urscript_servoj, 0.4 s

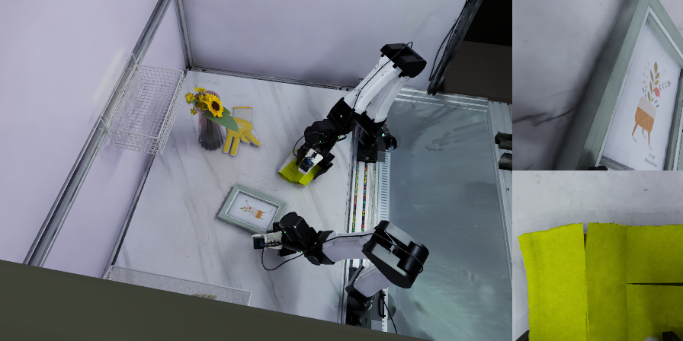R joints 42 73 30 -18 -1 -23, 206 -118 26, 34 32 -88, 87 -46 17, 69. L joints -25 78 21 15 4 -52, 292 150 36, 64 -38 -66, 18 -77 62, 0. Camera 232 718 1264, 10 -54 -84, -98 -18 0
servoj([0.7280, 1.2655, 0.5184, -0.3191, -0.0120, -0.4064]) # right
rq_move(68) # right
servoj([-0.4400, 1.3566, 0.3688, 0.2661, 0.0653, -0.9009]) # left
rq_move(255) # left

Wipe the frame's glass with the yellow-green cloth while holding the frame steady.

servoj([0.6397, 1.1868, 0.3743, -0.1312, -0.1625, -0.4947]) # right
rq_move(105) # right
servoj([-0.4398, 1.3868, 0.3240, 0.3310, 0.0593, -0.8955]) # left
